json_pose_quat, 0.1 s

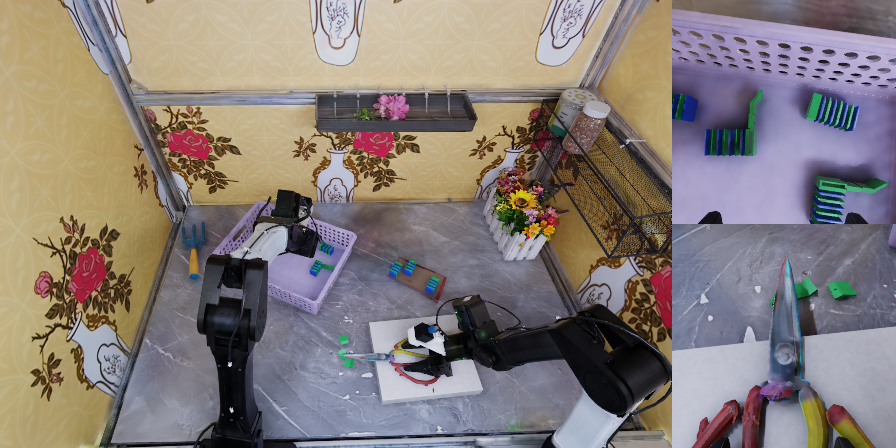R 223 -38 41, -2 87 -49, 100 2 -1, 50. L 504 235 102, 52 -15 -84, -27 -96 1, 60. Camera -147 113 910, 67 3 -74, 4 -100 0
{"right": {"position": [0.223, -0.038, 0.041], "rotation": [0.364, -0.608, -0.613, -0.349], "gripper": 0.050}, "left": {"position": [0.504, 0.235, 0.102], "rotation": [0.043, 0.950, -0.128, 0.281], "gripper": 0.060}}

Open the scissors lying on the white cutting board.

{"right": {"rotation": [0.363, -0.609, -0.613, -0.349], "gripper": 0.051}, "left": {"position": [0.517, 0.260, 0.105], "rotation": [0.049, 0.937, -0.126, 0.321], "gripper": 0.061}}
